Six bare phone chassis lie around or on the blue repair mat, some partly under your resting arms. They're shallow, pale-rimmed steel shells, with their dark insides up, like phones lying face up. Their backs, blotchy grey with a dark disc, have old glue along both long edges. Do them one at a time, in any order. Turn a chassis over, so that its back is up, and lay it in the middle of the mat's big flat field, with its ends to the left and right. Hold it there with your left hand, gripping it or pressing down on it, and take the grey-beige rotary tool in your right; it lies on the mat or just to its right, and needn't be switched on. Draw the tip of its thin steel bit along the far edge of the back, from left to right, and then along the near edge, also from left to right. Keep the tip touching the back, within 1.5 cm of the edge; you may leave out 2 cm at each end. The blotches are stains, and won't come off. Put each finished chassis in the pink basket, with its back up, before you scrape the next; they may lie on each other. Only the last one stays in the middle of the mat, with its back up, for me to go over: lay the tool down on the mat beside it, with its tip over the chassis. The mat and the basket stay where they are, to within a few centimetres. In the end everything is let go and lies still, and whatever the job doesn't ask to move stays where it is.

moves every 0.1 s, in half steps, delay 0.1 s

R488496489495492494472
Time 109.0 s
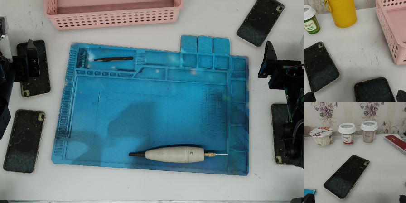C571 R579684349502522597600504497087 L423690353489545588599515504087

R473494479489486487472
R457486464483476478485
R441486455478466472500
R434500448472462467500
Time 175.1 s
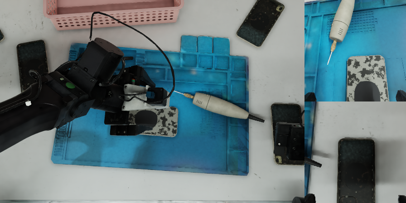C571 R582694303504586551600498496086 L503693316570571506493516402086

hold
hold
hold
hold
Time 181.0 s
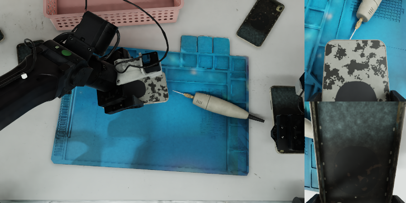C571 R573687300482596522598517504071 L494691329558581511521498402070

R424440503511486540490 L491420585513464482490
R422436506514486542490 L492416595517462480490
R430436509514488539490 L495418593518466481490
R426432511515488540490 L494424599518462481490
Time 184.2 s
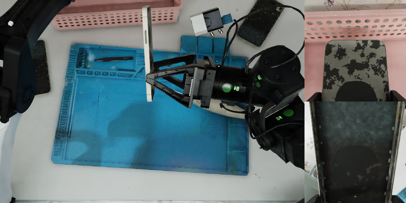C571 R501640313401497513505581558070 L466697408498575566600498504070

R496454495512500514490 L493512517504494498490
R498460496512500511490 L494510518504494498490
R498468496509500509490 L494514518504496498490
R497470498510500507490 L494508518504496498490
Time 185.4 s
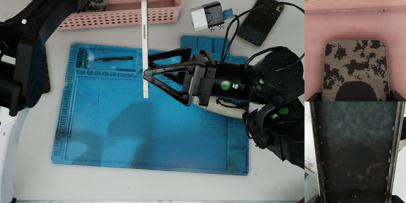C571 R500634313401490512500577563070 L464711405495581559600502506070

L496498517507498497490
L496498517505498496490
L497498515505498496490
L497498515505498496490
L497498515505498496490
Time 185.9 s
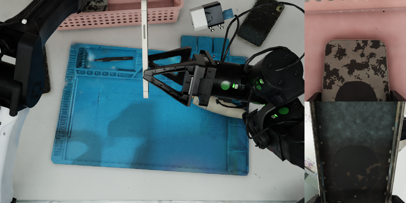C571 R500634313401490512500577564070 L464711406495580559600502506070

L496498512505498496490
L497496510
L498496506
L499496504
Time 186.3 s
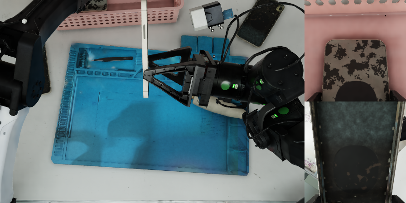C571 R500634313401490512500577564070 L464711407495579561600501507070

L502494501
L502494501
L502494501
L502496501
L502496501
L502496501
L502496501
L502496501
L502496501
L502496501
L502496501
L502496501
L502496501
L502496501
L502496501
L502496501
L502496501500500500514
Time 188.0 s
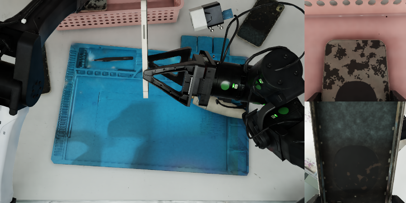C571 R500634313401490512500578563070 L464711407496579561600500507070

L502496501500500500513
L502496501502500501512
hold
hold
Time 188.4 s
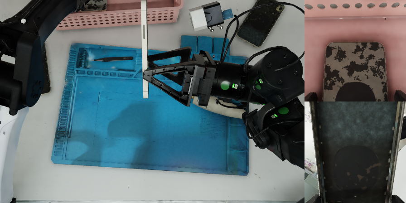C571 R500634313401490512500578563070 L464710408496579561600500507082

hold
L502472501506500499500
L504440505511500498500
L503394510519500494500
L505346513529500491500
L507352515527500493505
L510334503533502484505
L514338488533506477500
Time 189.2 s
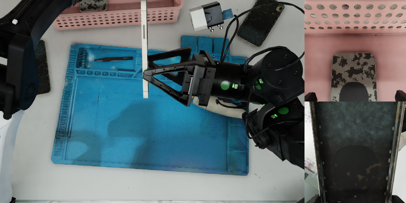C571 R500634313401490512500578563070 L464695409498573568600496507086

L517352458532512466500
L524352446535516458500
L526362435535518451500
L529368435537520448500
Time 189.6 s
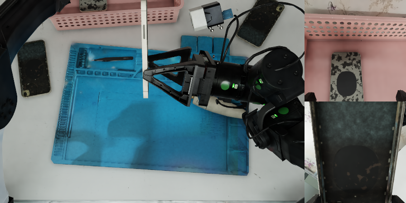C571 R500634313401490512500578563070 L465681398512567574598481501086

L533376433537522445500
L534378431537522445500
L537376428538524443500
L536374425538524443500
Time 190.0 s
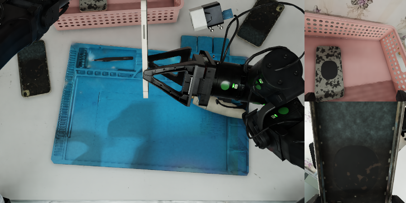C571 R500634313401490512500578563070 L468672387530555578592462492086

L534372421538524443500
L532372420537524445500
L532372417537524445500
L532374414537526445500
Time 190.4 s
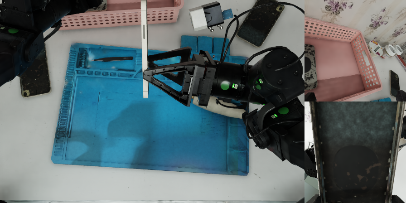C571 R500634313401490512500578563070 L472659372551534579576440477086

L529378410537526445500
L527378407537526445500
L527378404536526447500
L526376401536526447500
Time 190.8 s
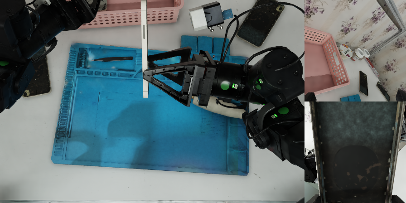C571 R500634313401490512500578563070 L474649360563511577557426464086

L527376397536526447500
L528380392536528447500
L535394395532528454500
L537408406528526461500
